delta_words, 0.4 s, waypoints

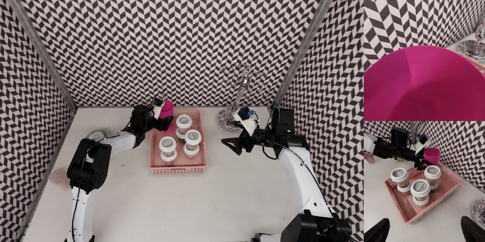R 181 609 460, -75 43 50, 55 1 83, 94. L -77 755 681, 55 31 77, 81 1 -58, 77. Camera 884, 1 76 65, 100 -1 0

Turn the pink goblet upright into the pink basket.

R tipaway 0 L left 2 down 18 near 5 tipnear 2 close 4
